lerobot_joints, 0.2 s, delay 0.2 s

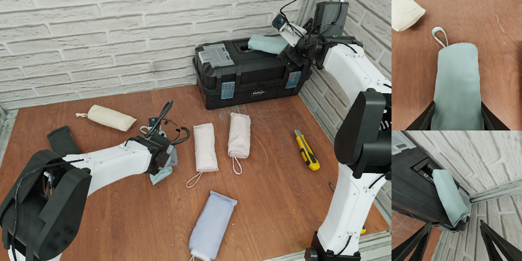R joints -16 116 109 -23 -6 -53, 581 -447 262, 86 -13 -50, 28 -70 66, 88. L joints -43 124 85 -24 -24 -36, 412 21 25, 57 2 -82, 0 -100 -3, 55. Camera -41 -1 701, 61 -13 -78, -21 -98 0
{"right_j1.pos": -15.5, "right_j2.pos": 115.9, "right_j3.pos": 109.1, "right_j4.pos": -22.8, "right_j5.pos": -5.6, "right_j6.pos": -52.9, "right_grip.pos": 93, "left_j1.pos": -42.6, "left_j2.pos": 123.9, "left_j3.pos": 84.6, "left_j4.pos": -24.1, "left_j5.pos": -23.8, "left_j6.pos": -36.0, "left_grip.pos": 58}

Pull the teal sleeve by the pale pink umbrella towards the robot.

{"right_j1.pos": -15.5, "right_j2.pos": 115.9, "right_j3.pos": 109.1, "right_j4.pos": -22.8, "right_j5.pos": -5.6, "right_j6.pos": -52.9, "right_grip.pos": 94, "left_j1.pos": -42.5, "left_j2.pos": 124.4, "left_j3.pos": 84.3, "left_j4.pos": -21.2, "left_j5.pos": -24.8, "left_j6.pos": -36.1, "left_grip.pos": 16}
